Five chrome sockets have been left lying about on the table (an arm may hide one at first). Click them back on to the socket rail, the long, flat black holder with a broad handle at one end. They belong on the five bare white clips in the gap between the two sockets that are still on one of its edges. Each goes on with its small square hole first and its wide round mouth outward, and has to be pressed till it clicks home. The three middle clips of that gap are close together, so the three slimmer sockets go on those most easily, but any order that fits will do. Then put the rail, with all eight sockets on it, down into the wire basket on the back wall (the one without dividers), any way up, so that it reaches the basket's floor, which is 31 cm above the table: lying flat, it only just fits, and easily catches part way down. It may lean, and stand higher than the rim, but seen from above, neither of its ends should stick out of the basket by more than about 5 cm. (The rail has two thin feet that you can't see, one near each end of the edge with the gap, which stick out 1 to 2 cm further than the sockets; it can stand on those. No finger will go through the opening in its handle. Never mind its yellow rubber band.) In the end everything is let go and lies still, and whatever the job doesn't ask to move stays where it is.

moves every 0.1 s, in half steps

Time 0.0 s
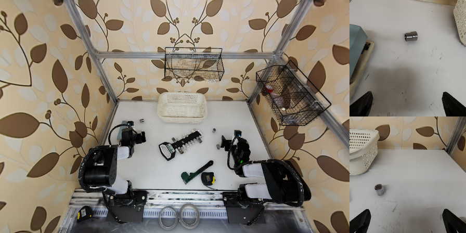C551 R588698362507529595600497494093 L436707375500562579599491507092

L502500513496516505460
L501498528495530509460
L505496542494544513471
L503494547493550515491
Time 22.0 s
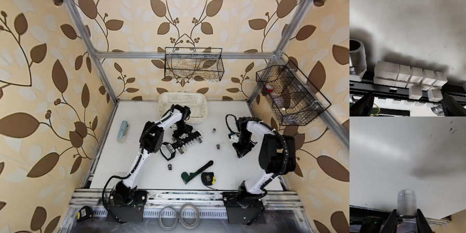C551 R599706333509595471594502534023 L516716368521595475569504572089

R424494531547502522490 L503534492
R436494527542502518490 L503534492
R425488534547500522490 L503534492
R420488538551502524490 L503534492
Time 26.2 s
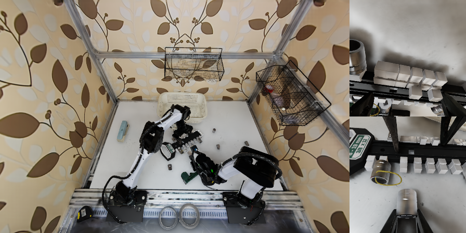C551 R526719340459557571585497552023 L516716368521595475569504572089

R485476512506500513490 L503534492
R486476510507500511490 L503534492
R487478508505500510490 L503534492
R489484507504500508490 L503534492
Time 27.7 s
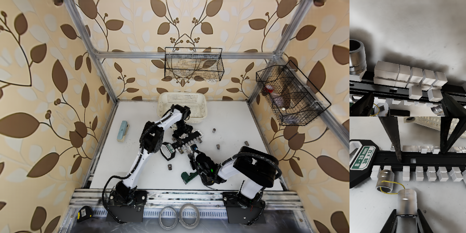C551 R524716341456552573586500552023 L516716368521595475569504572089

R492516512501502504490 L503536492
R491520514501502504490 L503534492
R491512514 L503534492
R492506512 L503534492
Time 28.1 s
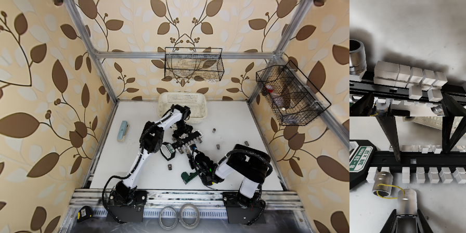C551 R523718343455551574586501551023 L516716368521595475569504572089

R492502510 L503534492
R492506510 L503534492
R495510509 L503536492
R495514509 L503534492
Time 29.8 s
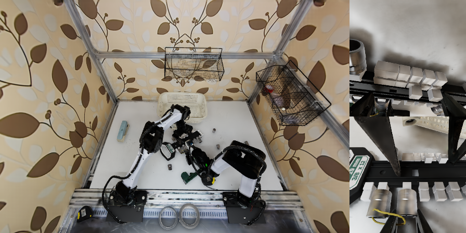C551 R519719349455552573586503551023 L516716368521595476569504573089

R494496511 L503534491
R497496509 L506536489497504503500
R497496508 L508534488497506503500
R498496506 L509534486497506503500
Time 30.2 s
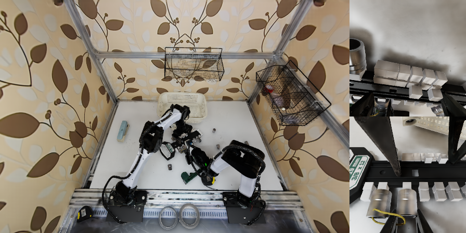C551 R518719350455552573586502551023 L515716369520595476568503573089

R499496504 L509534486497506501500
R499496502 L507534485495506503500
R499496502 L507534485495504503500
R501496503 L507534485495504503500
R501496503 L507534485495504503500
R501496503 L507534485495504503500
R499496502 L507534485495504503500
R501496503 L507534485495504503500
R499496502 L507534485495504503500
R499496502 L507534485495504503500
R500498500501500503514 L507534485495504503500
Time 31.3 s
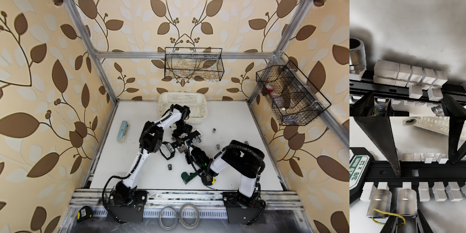C551 R518719350455552573586502551024 L515716369520595477568503573089

R500498500502500501508 L507534485495504503500
R505498491502500501505 L507534485495504503500
R516512472496498494500 L507534485495504503500
R529506457491498490500 L507534485495504503500
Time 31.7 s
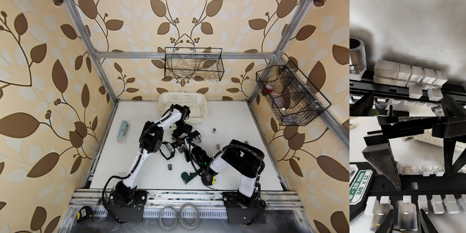C551 R517715353453545576586505550031 L515716369520595477568503573089

R538490450489500488500 L507534485495506503500
R543478460482506492500 L507534485495506503500
R546488471473512493500 L507534485495504503500
R558524484456520492500 L507534485495504503500
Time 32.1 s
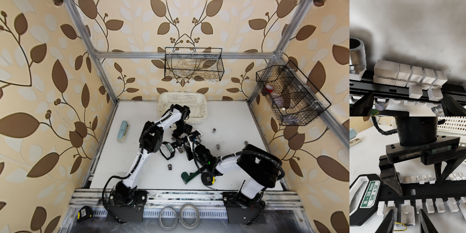C551 R519703352453542578587510548031 L515716369520595477568503573089

R564546492446526492500 L507534485495504503500
R569554496441528495500 L507534485495504503500
R565552490439528499500 L507534485495504503500
R562550485438526502500 L507534485495504503500
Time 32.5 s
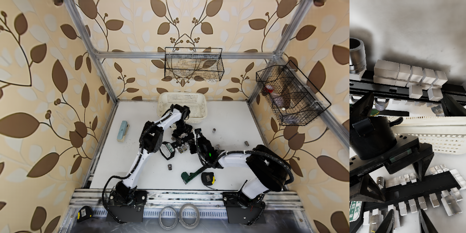C551 R526703359464554576593522529031 L515716369520595477568503573089

R558546484437526504500 L507534485495504503500
R557542481437526506500 L507534485495504503500
R554540478437526506500 L507534485495504503500
R553540474434526507500 L507534485495504503500
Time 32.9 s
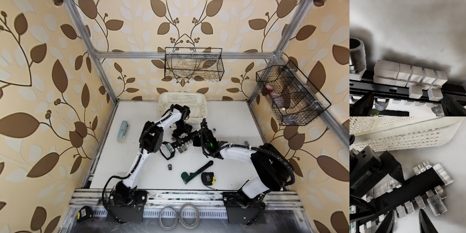C551 R533702365470565570594534508031 L515716369520595477568503573089

R554542472434526507500 L507534485495504503500
R554544470432526507500 L507534485495504503500
R552552465430526506500 L507534485495504503500
R551556460428526507500 L507534485495504503500
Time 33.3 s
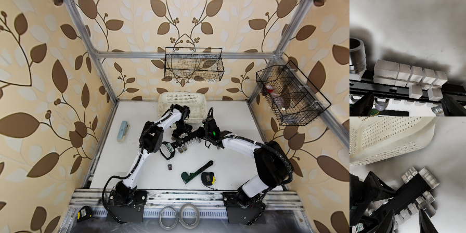C551 R540699371474574561589543486031 L515716369520595477568503573089

R550556458428526507500 L507534485495506503500
R548552457429526510500 L507534485495506503500
R546546456429526510500 L507534485495504503500
R544544456429528512500 L507534485495504503500
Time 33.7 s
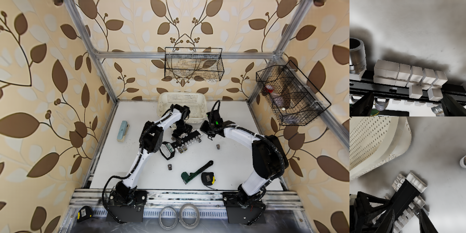C551 R547699377475583549581546463031 L515716369520595477568503573089

R543540453429528512500 L507534485495504503500
R540540450428528514500 L507534485495504503500
R539540448426528513500 L507534485495504503500
R537542447425528515500 L507534485495504503500
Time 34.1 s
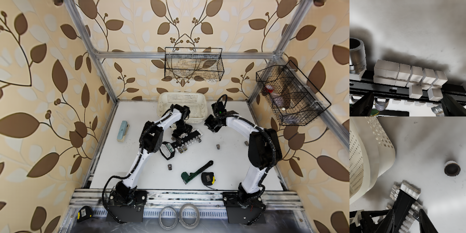C551 R554699383475589537569543442031 L515716369520595477568503573089

R536540444425528515500 L507534485495504503500
R532540441425528517500 L507534485495504503500
R531538439424528519500 L507534485495504503500
R529538440426528519500 L507534485495504503500
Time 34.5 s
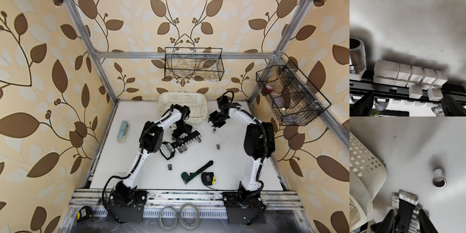C551 R561701389471593524554536424031 L515716369520595477568503573089

R527538439424530519500 L507534485495504503500
R520536435426528519500 L507534485495506503500
R512532432430524519500 L507534485495506503500
R506528426435520518500 L507534485495504503500
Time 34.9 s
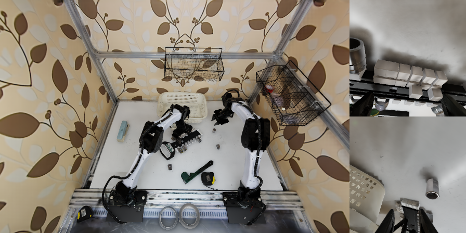C551 R568704393466593512539525412031 L515716369520595477568503573089

R496522423443512512500 L507534485495504503500
R492520423447510512500 L507534485495504503500
R491518427449510513500 L507534485495504503500
R493518432449510513500 L507534485495504503500
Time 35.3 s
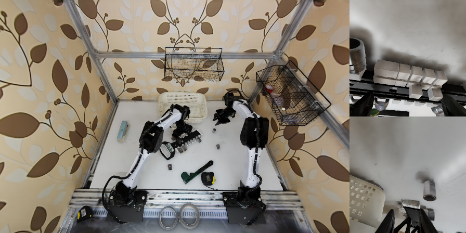C551 R569704393463593507533520408031 L515716369520595477568503573089

R494518435449510513500 L507534485495504503500
R497518434449512513500 L507534485495504503500
R496516431452510511500 L507534485495504503500
R489512427454506510500 L507534485495504503500
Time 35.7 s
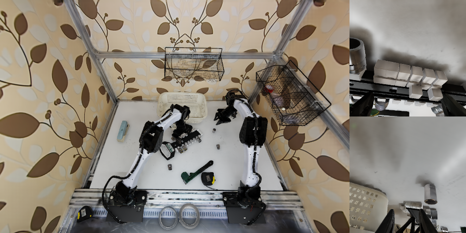C551 R572706395460592503526515405031 L515716369520595477568503573089

R483510425459502509500 L507534485495504503500
R481510426461500508500 L507534485495504503500
R480510428464500507500 L507534485495504503500
R480510428464500507500 L507534485495504503500
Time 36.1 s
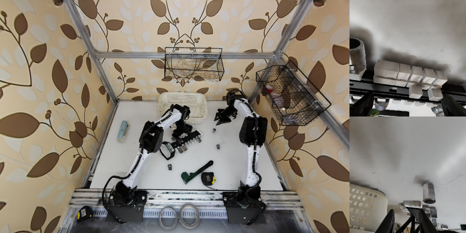C551 R572706395459591502525513404031 L515716369520595477568503573089

R480510428464500507500 L507534485495504503500
R485510432465500505500 L507534485495506503500
R489510439469500504500 L507534485495506503500
R492508449474500502500 L507534485495504503500
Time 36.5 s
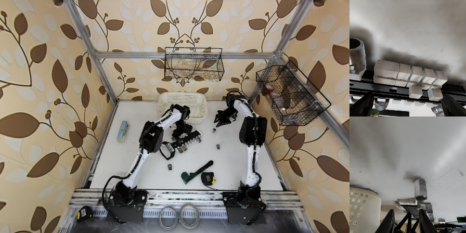C551 R571706390457590494524505403031 L515716369520595477568503573089

R494506460480498502500 L507534485495504503500
R496500473487498500500 L507534485495504503500
R496500486494498500500 L507534485495504503500
R496498492 L507534485495504503500
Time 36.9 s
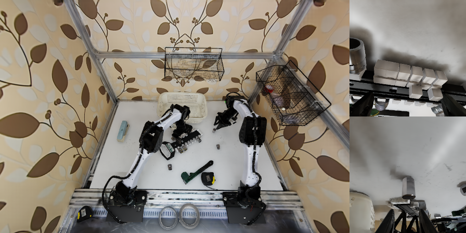C551 R570707386457589488524499403031 L515716369520595477568503573089

R498498499 L507534485495504503500
L507534485495504503500
L507534485495504503500
R501498503 L507534485495504503500
R501498503 L507534485495504503500
L507534485495504503500
R501498503 L507534485495504503500
R501498503 L507534485495506503500
L507534485495506503500
L507534485495504503500
R501498504 L507534485495504503500
R501498504 L507534485495504503500
R501498504 L507534485495504503500
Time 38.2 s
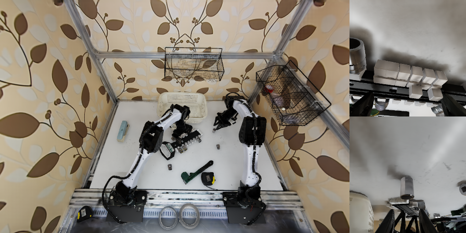C551 R570707386457589487525498403031 L515716369520595477568503573089

R497508501503500499515 L507534485495504503500
R494516498502500501515 L507534485495504503500
R493522496500500500509 L507534485495504503500
R491510501 L507534485495504503500
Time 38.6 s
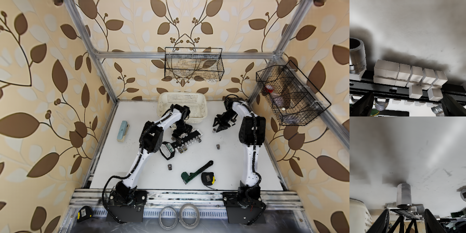C551 R570711385457589486525497403045 L515716369520595477568503573089

R494506506 L507534485495504503500
R494506506 L507534485495504503500
R497512503 L507534485495504503500
R497512501 L507534485495504503500
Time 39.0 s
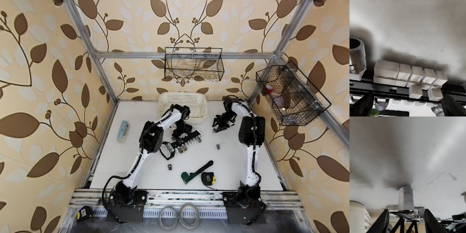C551 R569712385457589487525498403045 L515716369520595477568503573089

R497512501 L507534485495504503500
R497508503 L507534485495506503500
R497502503 L507534485495506503500
R497500503 L507534485495504503500
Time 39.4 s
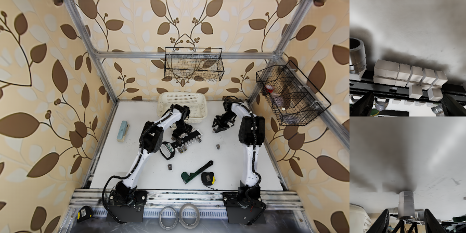C551 R569714385457589487525499403045 L515716369520595477568503573089

L507534485495504503500
L507534485495504503500
L507534485495504503500
L507534485495504503500
L507534485495504503500
L507534485495504503500
L507534485495504503500
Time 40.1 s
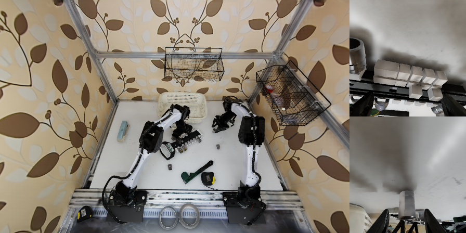C551 R569714385457589487525499403045 L515716369520595477568503573089

L507534485495504503500
L507534485495504503500
L507534485495504503500
R500500500500500500465 L507534485495504503500
R500500500500500500465 L507534485495504503500
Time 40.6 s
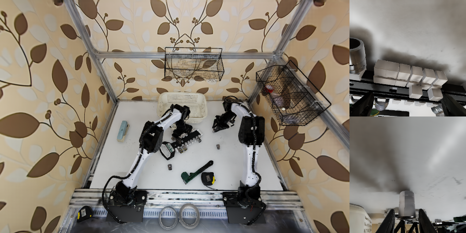C551 R569714385457589487525498403030 L515716369520595477568503573089

R500500500500500500480 L507534485495504503500
R500500500500500500492 L507534485495506503500
R500500500500500500492 L507534485495506503500
R500500500500500500492 L507534485495504503500
R500474500 L506534487495504503500
R498448499503498499490 L506534489495504503500
R494438492510492495490 L506534489495504503500
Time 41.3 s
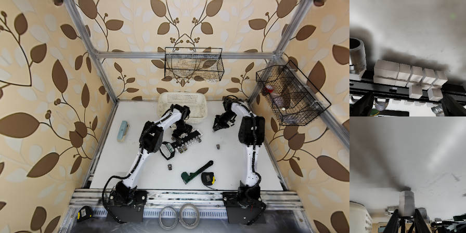C551 R569713385457589487525498403019 L515716369520595477568503573089

R488436485519484494490 L506534489495504503500
R482442473529474489490 L506534489495504503500
R481448475539468486490 L506534489495504503500
R482456484546464484490 L506534489495504503500
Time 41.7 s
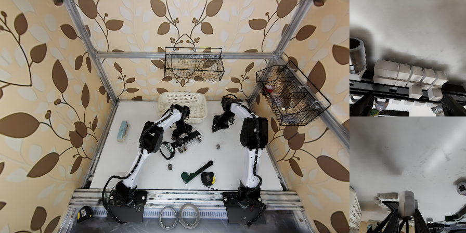C551 R564706379461592491536505407019 L515716369520595477568503573089

R484464492550464483490 L506534489495504503500
R486468497553464482490 L506534489495504503500
R485468499553464482490 L506534489495504503500
R486466504554462482490 L506534489495504503500
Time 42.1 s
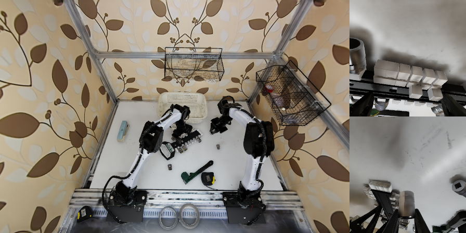C551 R560704373468595500553518417019 L515716369520595477568503573089

R485466506556462483490 L506534489495504503500
R485468506556462483490 L506534489495504503500
R484468505556464483490 L506534489495504503500
R482468509556464483490 L506534489495504503500
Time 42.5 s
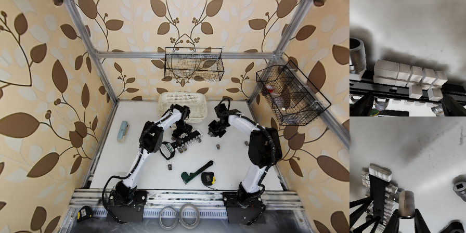C551 R557703368472595512567528431019 L515716369520595477568503573089

R482468509559464482490 L506534489495504503500
R482470511559464482490 L506534489495504503500
R481470513558464484490 L506534489495504503500
R480470514558464484490 L506534489495504503500
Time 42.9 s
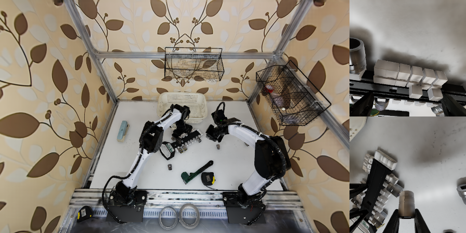C551 R553703363476593527582535454019 L515716369520595477568503573089

R480470516560464484490 L506534489495504503500
R478472514560464484490 L506534489495504503500
R476470515562466485490 L506534489495504503500
R475470517561466487490 L506534489495504503500
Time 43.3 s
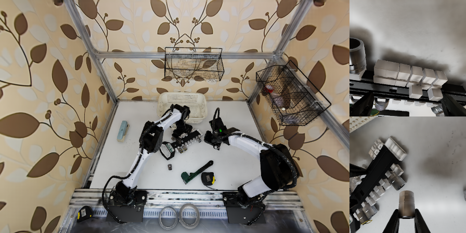C551 R550705358475588540591535478019 L515716369520595477568503573089

R475470519563466488490 L506534489495504503500
R474470521563466488490 L506534489495504503500
R472470520563466488490 L506534489495504503500
R468468519565466490490 L506534489495504503500
